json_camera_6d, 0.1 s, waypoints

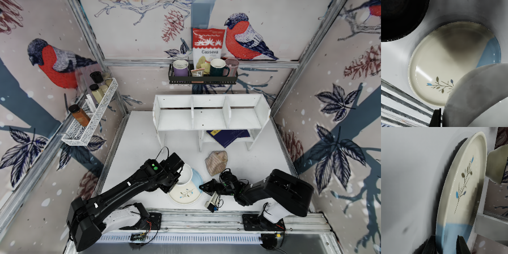R 67 338 848, -84 17 51, -49 -65 -59, 19. L -83 278 758, 19 49 85, 60 -74 29, 9. Camera 889, 0 -63 -78
{"right": {"position": [0.067, 0.338, 0.848], "rotation": [-0.234, 0.743, -0.627, -0.487, -0.648, -0.586], "gripper": 0.019}, "left": {"position": [-0.083, 0.278, 0.758], "rotation": [-0.775, -0.461, 0.433, 0.605, -0.740, 0.294], "gripper": 0.009}}

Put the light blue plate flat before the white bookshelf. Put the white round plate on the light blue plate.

{"right": {"position": [0.072, 0.333, 0.855], "rotation": [-0.270, 0.750, -0.604, -0.494, -0.646, -0.581], "gripper": 0.017}, "left": {"position": [-0.090, 0.276, 0.768], "rotation": [-0.787, -0.480, 0.388, 0.599, -0.745, 0.294], "gripper": 0.003}}
